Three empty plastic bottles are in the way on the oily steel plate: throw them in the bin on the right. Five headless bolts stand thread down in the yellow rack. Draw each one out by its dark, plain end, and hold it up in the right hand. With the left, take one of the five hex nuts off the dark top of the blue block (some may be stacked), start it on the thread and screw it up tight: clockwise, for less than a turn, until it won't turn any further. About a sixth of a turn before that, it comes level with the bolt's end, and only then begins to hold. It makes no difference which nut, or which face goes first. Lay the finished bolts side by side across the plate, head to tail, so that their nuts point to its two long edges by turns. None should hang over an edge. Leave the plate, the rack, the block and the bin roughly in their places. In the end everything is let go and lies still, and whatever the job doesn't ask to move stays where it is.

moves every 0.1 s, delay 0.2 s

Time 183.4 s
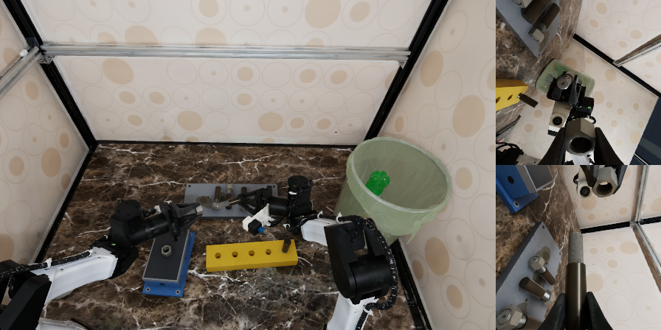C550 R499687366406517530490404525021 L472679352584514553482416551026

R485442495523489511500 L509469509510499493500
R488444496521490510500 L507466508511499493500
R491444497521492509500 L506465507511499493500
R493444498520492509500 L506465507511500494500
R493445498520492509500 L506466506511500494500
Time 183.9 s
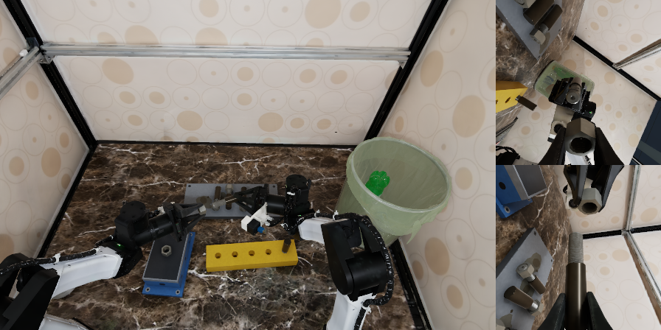C550 R497684366404513526492402520021 L474680353583514554480417552026

R493444498520493509500 L506467505510500494500
R494449498520494508500 L505471504509500495500
R496459497517496507500 L503480502507500496500
R498469497513497505500 L500487501504500498500
R499476498510499504500 L500493500
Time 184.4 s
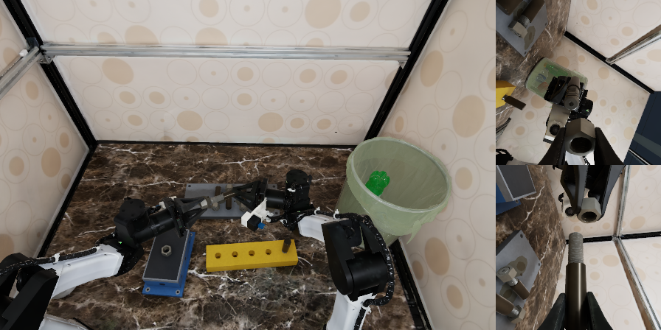C550 R495678366403507522496401513021 L476674354583507555477415547026

R500482500508501503500 L500497500
R501489502506502502500 L500498500
R501496503503502500500
R501502504
R501504504
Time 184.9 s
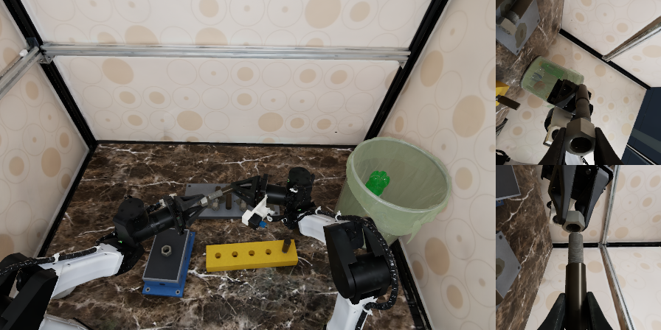C550 R494670365402501519500400502021 L476672355583505555476414545026

R501504504
R501504504
R501504503
R501503502
R501502502
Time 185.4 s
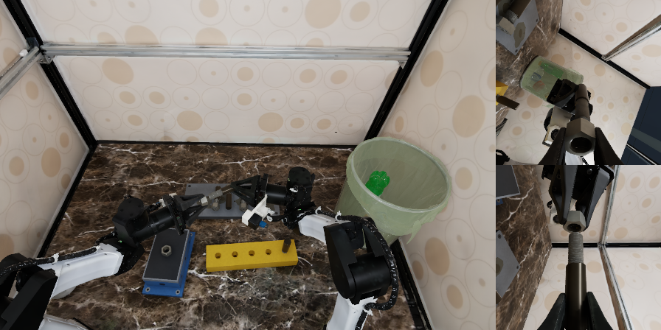C550 R494670365402501519499400501021 L476671355583504555475414544026

L500502500
hold
hold
hold
hold
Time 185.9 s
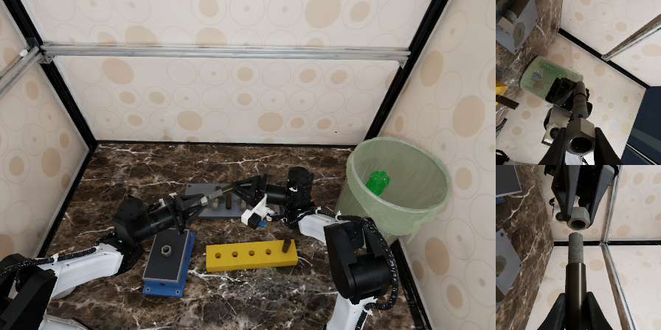C550 R495671366402502520498400502021 L476671355583504555475414544026

hold
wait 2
R497499498500499501490 L500500500501500500490
R495500496
R494500495500498501490
R492500493
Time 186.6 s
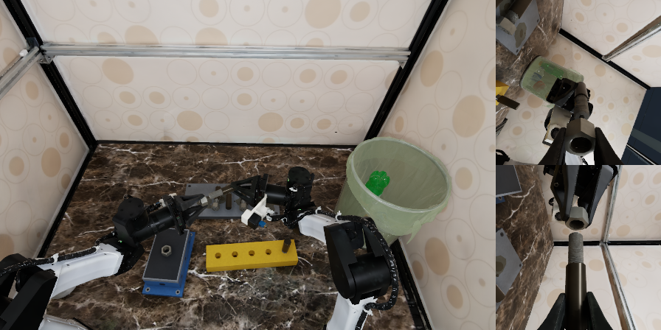C550 R495671366402502520498400502021 L476672355583505555476414545026

R490500492500497500490
R490500492499497500490
R490500493499497500490
R490500494
R490500495499497500490
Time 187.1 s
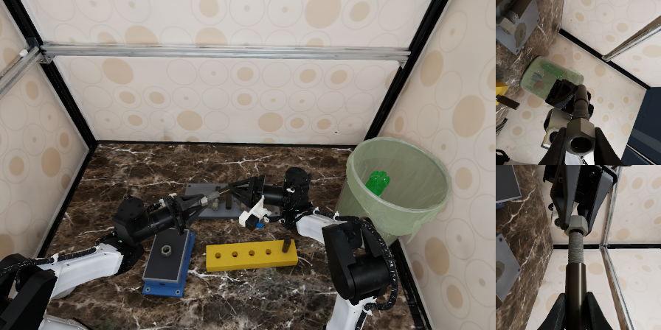C550 R492671364402502518499400502021 L476672355583505555476414545026

R492501496
R494502497
R496503498 L500503499
R497503499 L500503499
R497504499 L500503499
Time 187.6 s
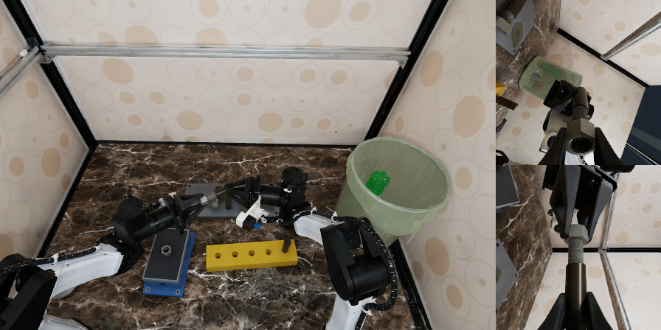C550 R490670363401501516499400501021 L476671355583504555475413543026

R497503499 L500503499
R497504499 L500503499
R498503499 L500503499
R499503500 L500503499
R499503500 L500503499
R500503501 L500503499
R500503501 L500503499
R500503500 L500503499
R499503500 L500503499
R500503500 L500503499
R500503500 L499503499
R500503500 L500503499
R500502500 L500502500
hold
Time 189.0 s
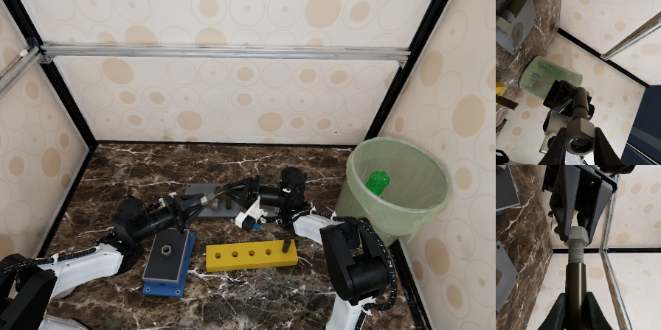C550 R489670363401502515499400502021 L476671355583504555475413543026

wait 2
R505501504500502500490
R508501507501503500490
R511501509500504500490
R511502508500504500490
R513502509500505500490
R513503509500505500490
R513504508499505500490
R512504507499505499490
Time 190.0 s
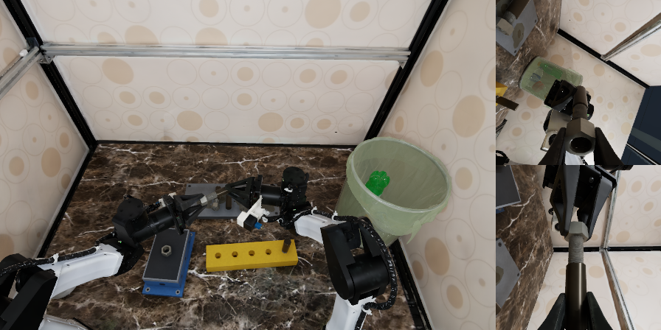C550 R491670364401502516499400503021 L476671355583504555475413543026

R510504505499504499490 L500499500
R507504503499503499490 L500498499
R506504501 L499498500
R505504500 L499498500
R505504501 L500498500
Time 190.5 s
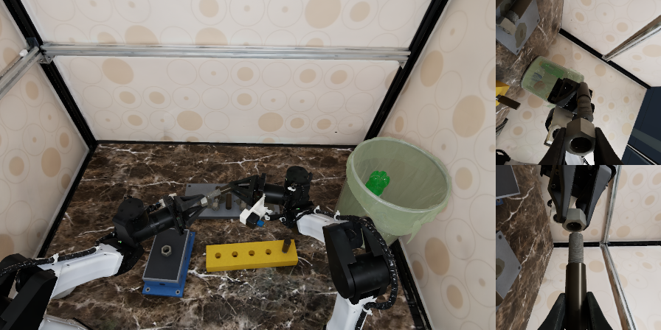C550 R493670366402502520499400503021 L476672354583505555476414544026

R505504501 L499498500
R505504500
R504503499
R502503498
R501501497
R500498498
R500496498
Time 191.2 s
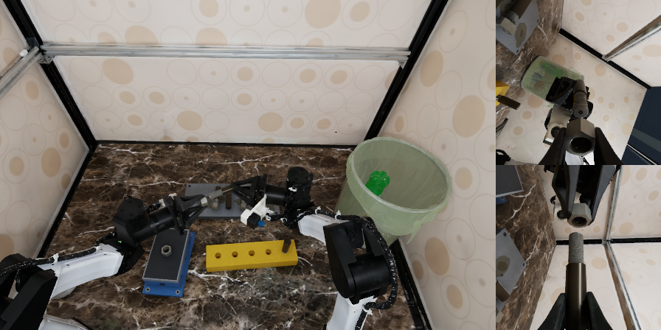C550 R495672366402503522498400505021 L476672354583505555476414544026

R500496498
R500496498 L500498500
R500496498 L500498500
R500496499 L500498500
R500497499
L500498500
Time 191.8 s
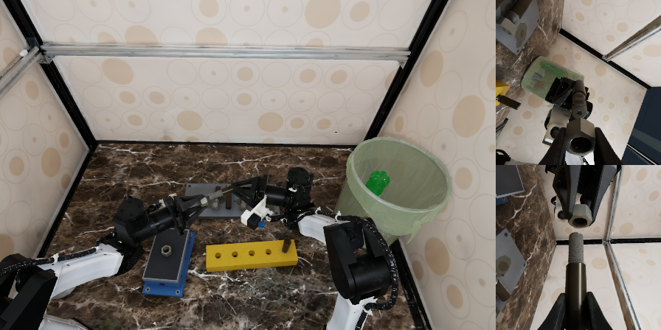C550 R495672366402503522498400505021 L476672354583505555476414545026

hold
hold
hold
hold
L499500500
L498501500
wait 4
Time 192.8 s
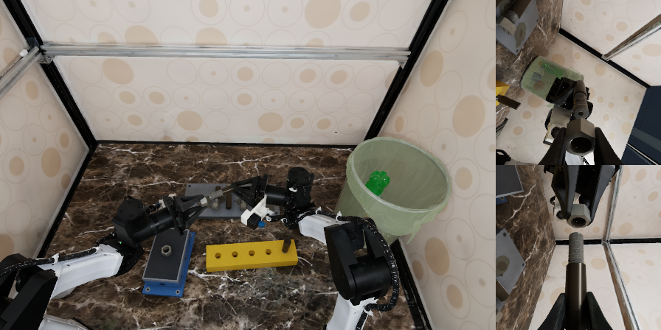C550 R495672366402503522498400505021 L476672354584504555476414544026

L499502500
L498503500499500500490
L498502501
L498502501
L498501502
L499501502
L499501502
L499501502
L499501502
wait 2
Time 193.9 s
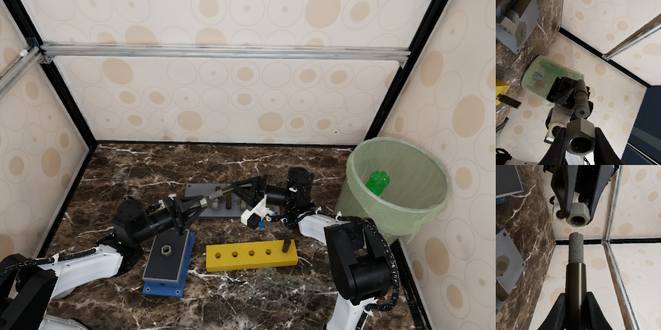C550 R495672366402503522498400505021 L475672354584504554476414544026

hold
R497500498
R494500496501499500490
R493500495501498500490
R491500494
R489500492500497500490
R489500492501497500490
R492500494
R492500496
R492500496501498500490
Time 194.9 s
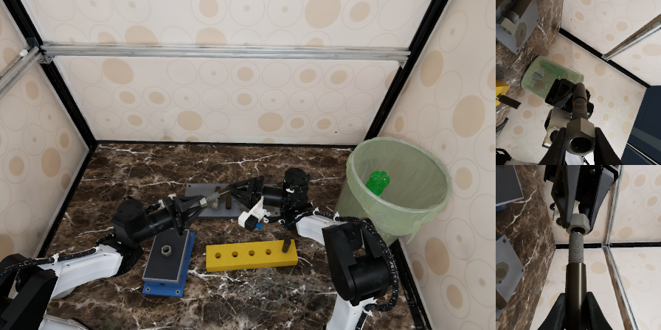C550 R492672364402503519498400504021 L475672354584504555476414544026

R490500496
R492500497
R494500499
R496500501
R497500502
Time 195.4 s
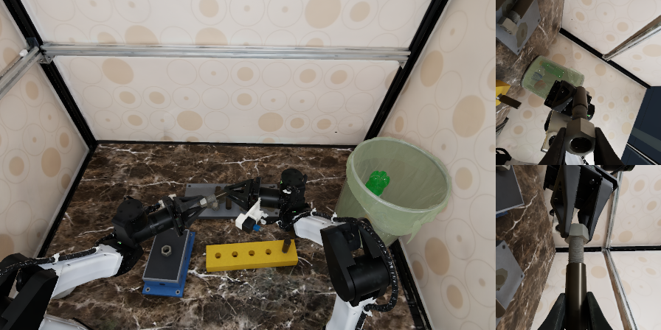C550 R490672362401503516498400504021 L475672354584505554476414545026

R497500502
R497500502
R498500502
R499500502
R500500503
R500500503
R500500503499500500490 L501499501503500502490
R500500502 L501500501507500505490
R500500502498500499490 L502500501512500508490
R500500502496500498490 L503500501517500511490
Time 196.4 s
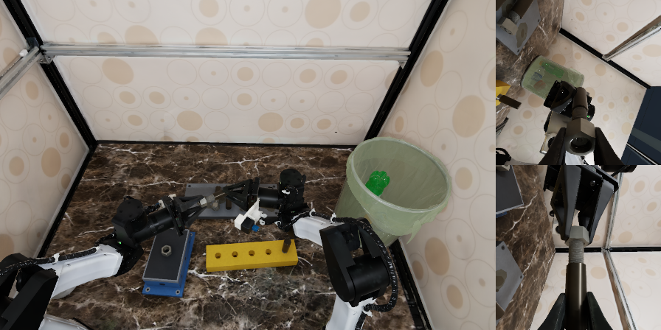C550 R489671362401503516498400504021 L475672354584505555476414544026

R500501502495500498490 L504501502522500513490
R500501501494500497490 L505500502525500515490
R500500499494499497490 L506500502527500516490
R500499498494499497490 L507498501528500517490
R500497496495498497490 L507497499530501517490
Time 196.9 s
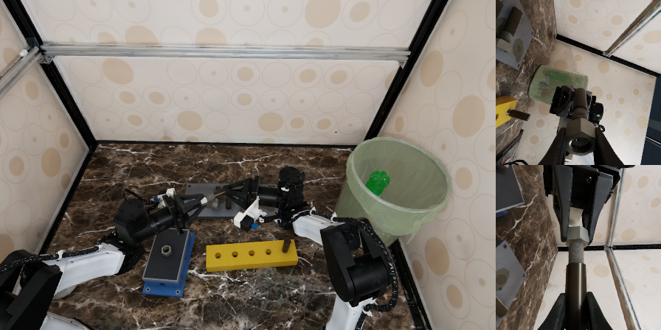C550 R489672363402505517496400507021 L475673356583504556486405527026

R500497495495498497490 L507496498530501517490
R499496494496498497490 L506496497531501517490
R499495493496498497490 L506495496531501517490
R499495493496498497490 L505495495531501517490
R500495493496498497490 L505495495531501517490
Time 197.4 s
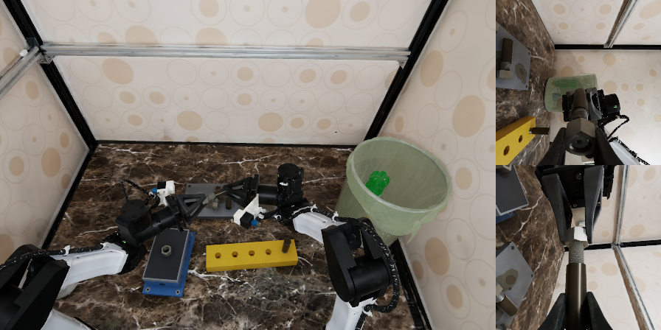C550 R489673364402509517493401515021 L476673357582502557504400497026

R500496493496498496490 L504496495531501517490
R500497493496498496490 L504497495531501517490
R500497493495498496490 L503497494531501517490
R500497493495499497490 L503497494531501517490
R500498492494499497490 L503498494531501517490
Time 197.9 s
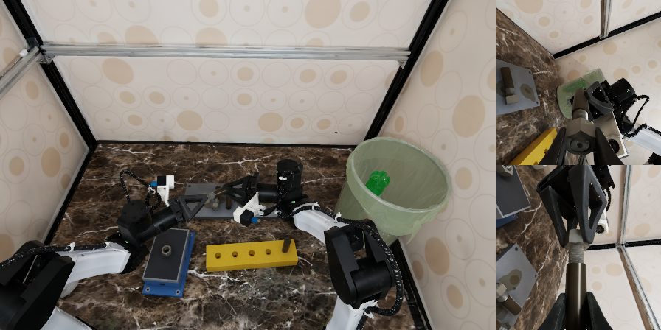C550 R489672364402513516490402519021 L476673358583499556521408467026

R500498492494499496490 L502498494531501517490
R499498492494498496490 L502498494531501517490
R499497491494498496490 L501497493532501517490
R499498491494498496490 L501498493532501517490
R499498490494498496490 L501498493532501518490
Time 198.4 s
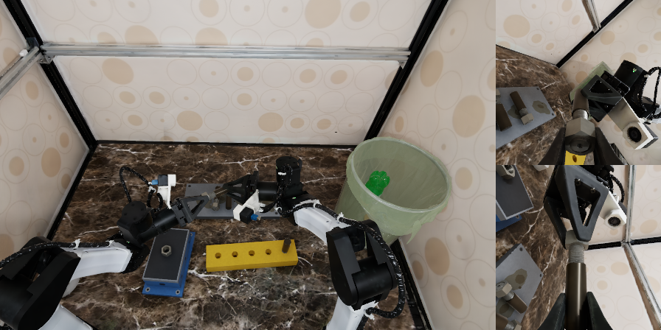C550 R489672365403517516487404524021 L477672358583496555536428441026

R499498490494498496490 L501498492531501518490
R499498490493498497490 L501498492531502518490
R499499490493498496490 L502499492531502518490
R499499490493498496490 L503499492531502518490
R499499490493498496490 L503499492532503518490
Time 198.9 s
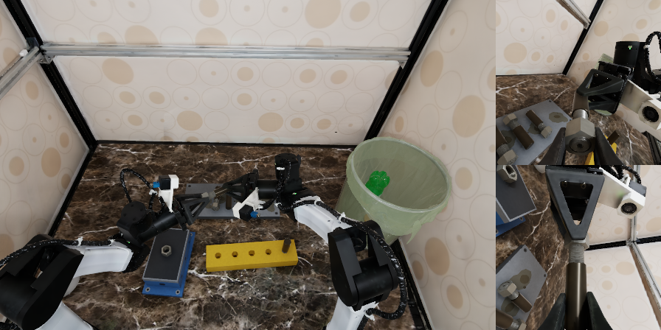C550 R489672365403520515485405528021 L477672358584494554546454424026

R499499490492498496490 L502499492532502518490
R499500490491499496490 L503500492532503519490
R500500500500500500490 L500500500500500500490
R500500500500500500490 L500500500500500500490
hold
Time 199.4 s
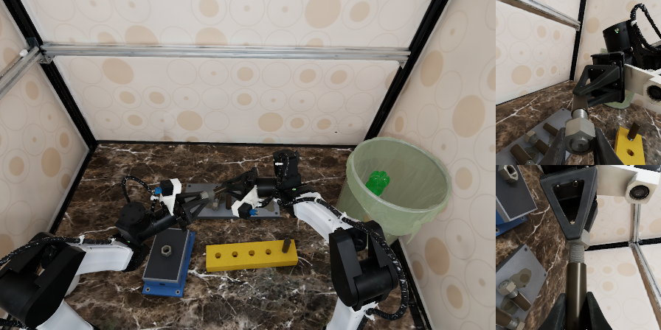C550 R489671365404523514481406528021 L476671358585491552551486415026

hold
R501502499 L501502499
L501502498499501500527
L501501498499501500527
R500501498 L501501499499500500519
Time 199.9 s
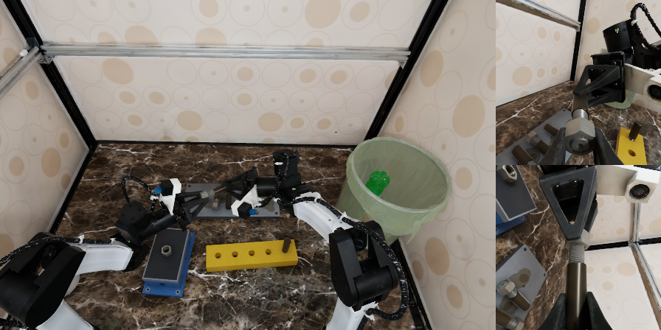C550 R489670365404523514482406528021 L476671358585491552551486415026

R500500496
R500500495
R500500496
R500500496 L488501492
R500500496 L477502485
R500500496 L473505479493497504500
R500500496 L474506477488494506500
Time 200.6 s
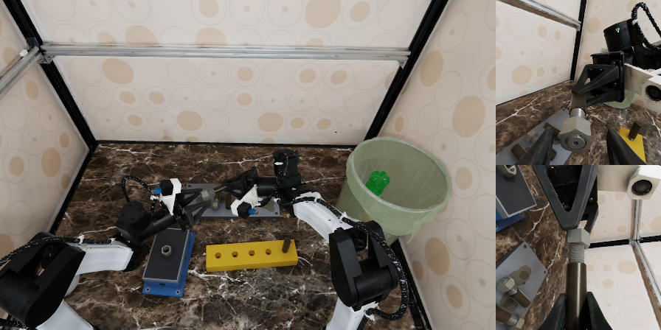C550 R489671366404524516481406528021 L476671358585492553551485415052

R502503498496502502490 L483508479483492509500
R504506501493507504490 L487519484478490511500
R507510504489513506490 L488534489473488513500
R510510507486519508490 L489540491471487515500
R511504512486524510490 L488535491472487515500
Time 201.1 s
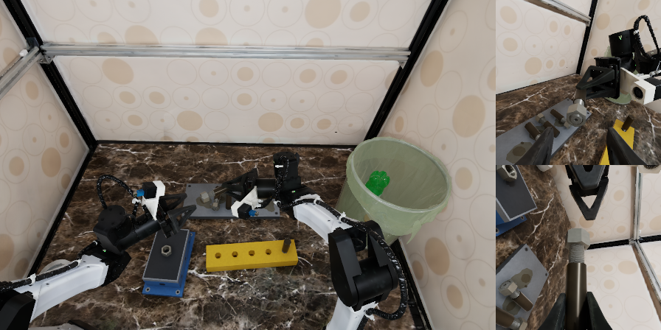C550 R489673365404522516484407532021 L466668351580503560559477423052

R512497517488527511490 L487527491474486514500
R513490520490528512490 L486524490475486514500
R513488521491529512490 L485525489475486513500
R513488521490529513490 L484526488474486513500
R513489520490530513490 L483524487475485513500
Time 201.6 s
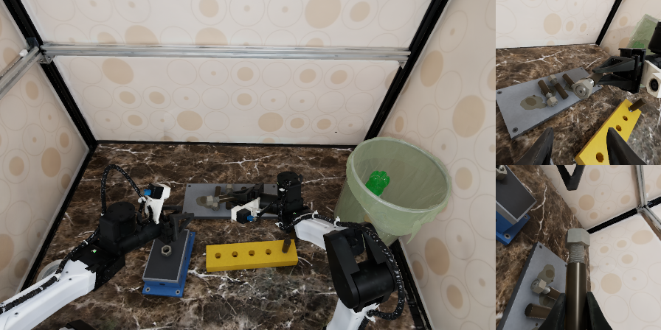C550 R493683365408521532500416554021 L463676348567534565574468441052

R514489520490530513490 L484522486475486513500
R516489521491531513490 L484521485475486513500
R517487522492531514490 L483523485475486513500
R518486523492532514490 L483525483474485514500
R519485523493532514490 L482525482474486514500
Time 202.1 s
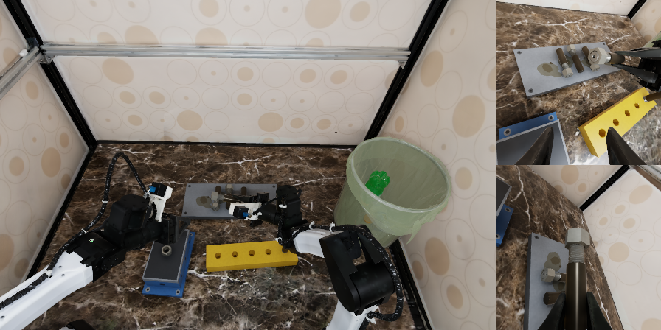C550 R496689367417523552523430568021 L460681345551561561586466462052

R520485522493533514490 L482523481474486514500
R521485522494533515490 L481522481475486514500
R522484522494533515490 L481522479475486514500
R523483522494533515490 L481521478475486514500
R523484522494534515490 L481520477474486514500
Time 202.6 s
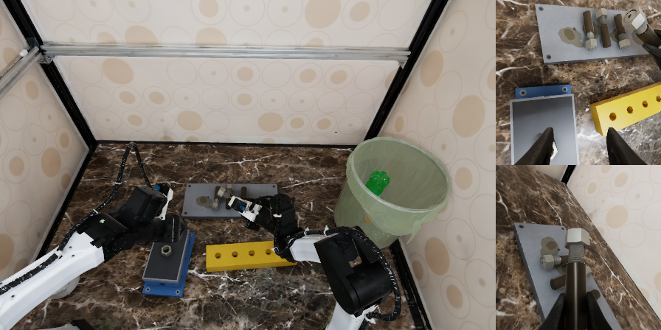C550 R499695370432529567546446570021 L456686342533580549594471483052

R524487521493534514490 L481519476474486514500
R524490520492534514490 L480519475474486514500
R525491520492534513490 L479519473474487515500
R525489522492534513490 L479517473473487515500
R524487524493534513490 L482513476480490512500
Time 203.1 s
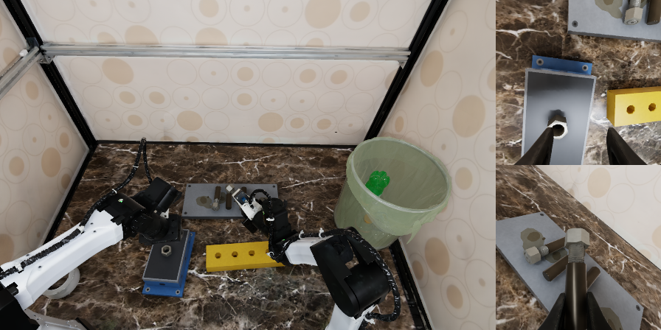C550 R504700372452537580572465560021 L452692338513595527599484507052

R522484525494534514490 L484508480486494509500
R521485525494534513490 L487504482491497507500
R521489524494534512490 L489503486493498505500
R522496522492534511490 L491502488495499505500
R523503521491534510490 L491503489495499505500
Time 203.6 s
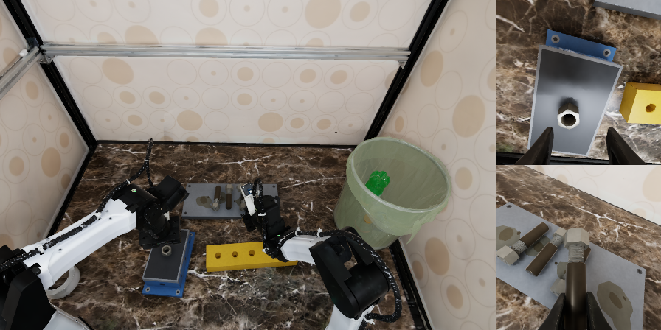C550 R509704375471549582590484541021 L450695334504599512598494517052

R521503517495528506490 L493502491496499504500
R519505514498524503490 L494502494497499503500
R517503513501520501490 L496501497
R515500515503518500490 L498501499
R513496516505516500490
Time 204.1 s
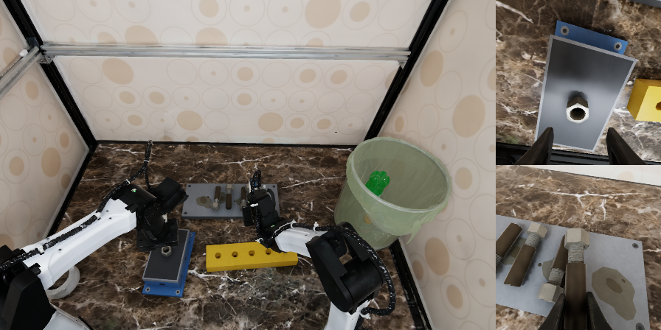C550 R512709377485559579598499520021 L448695332500600508598499518052

R512492517506515500490
R512491517507515499490
R512491518507515499490
R513493517507515498490
R513491516507514498490
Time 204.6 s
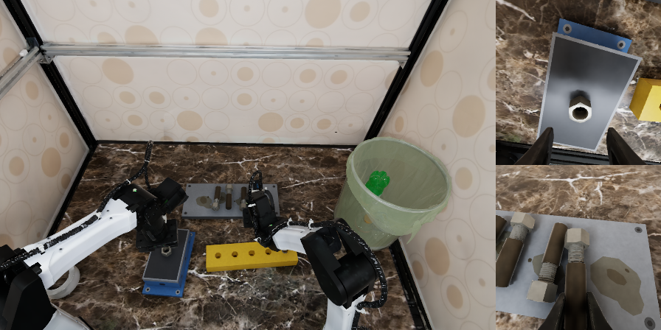C550 R513714376488563576599502514021 L447695331499600507598500518052

R513489516508512497490
R512486516508512496490
R512485516509511496490
R512485516509511496490
R512485516509511496490
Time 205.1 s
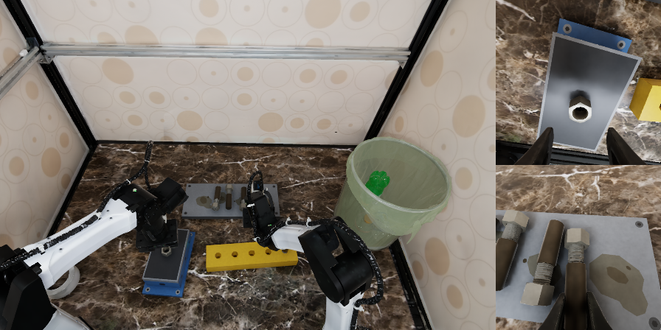C550 R513715377489564576599504511021 L447695331499600507598500518052

R512486515509510496490
R511487512508509497490
R510489509506508497490
R509492506505506497490
R507495504503505498490
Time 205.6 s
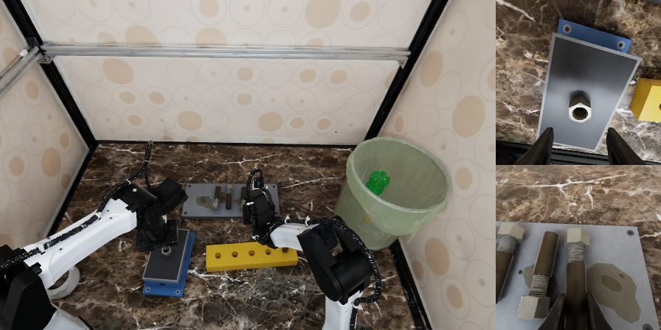C550 R514713379494561579600502506021 L447695331499600508598500518052

R505498502502503499490
R503500500
hold
R501502499
R500502499
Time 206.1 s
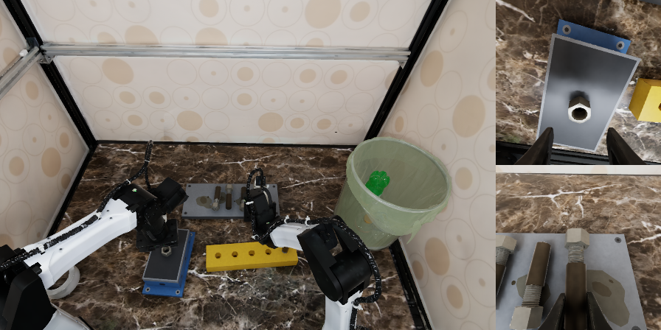C550 R516711381499558581600500502021 L448695332499600508598499518052

R500502499
R500505499
R500508499
R500510499
R501511498
R501512498
R501513497
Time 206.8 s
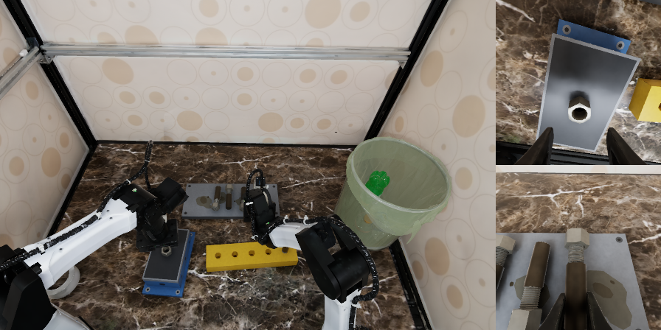C550 R516713381499558581600500501021 L448695332499600508598499518052

R502514496
R503516495
R503516494
R504514494
R504513493
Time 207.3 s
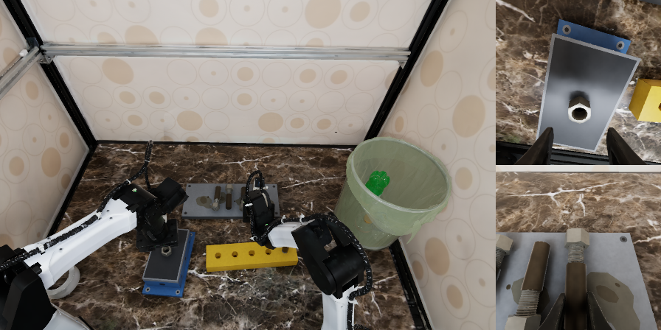C550 R515715382499557582600501501021 L448695332499600508598499518052

R504511493
R504511493497500498490
R505511492497500498490
R505511492497500498490
R505510493497500498490
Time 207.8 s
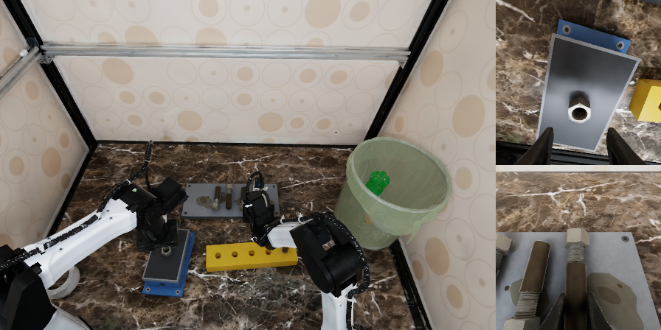C550 R515716383498557582600501501021 L448695332499600508598499518052

R504510493497499498490
R504510493496499497490
R504510493496500497490
R504510493496500497490
R504510493496499497490
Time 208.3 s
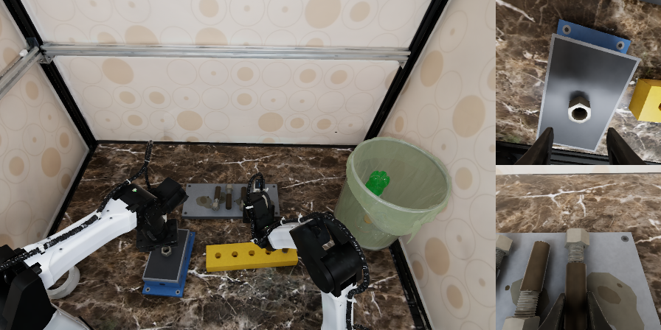C550 R515715383498555583600502501021 L448695332499600508598499518052

R504510494496499497490
R504510494496499497490
R504510494496500497490
R504509494496500497490
R503509494496500497490
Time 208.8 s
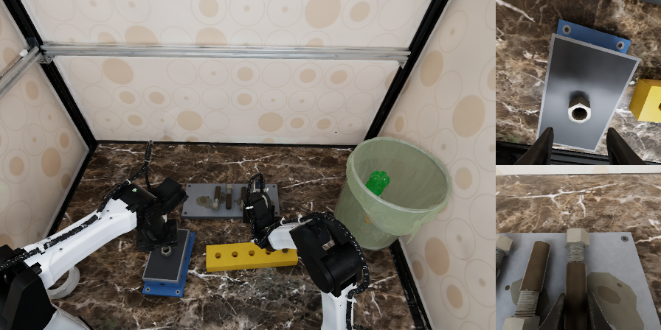C550 R515715382498555584600502501021 L448695332499600508598499518052

R503509494496500497490
R503509494496500497490
R500500500500500500490
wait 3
R500500500500500500514
R500500500500500500513
R499499501500500500509
R496495504
R496481504
R496467504
